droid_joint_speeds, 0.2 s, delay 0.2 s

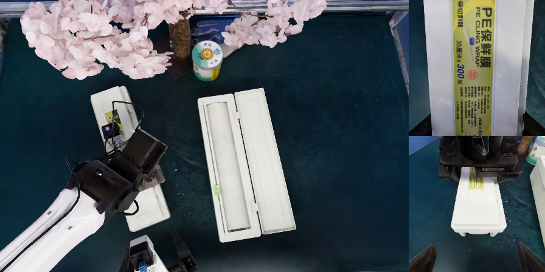R joints 91 109 69 -20 54 54, 133 109 107, 81 28 -51, 34 -94 2, 91. L joints -34 92 62 -46 -15 -52, 288 159 77, 32 10 -94, 33 -94 1, 86. Camera 151 3 769, 30 -1 -95, -3 -100 0

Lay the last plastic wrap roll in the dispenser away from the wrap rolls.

[0.00, 0.00, 0.00, 0.00, 0.00, 0.00, 0.05, -0.01, -0.11, 0.11, 0.12, -0.11, -0.04, 0.53]
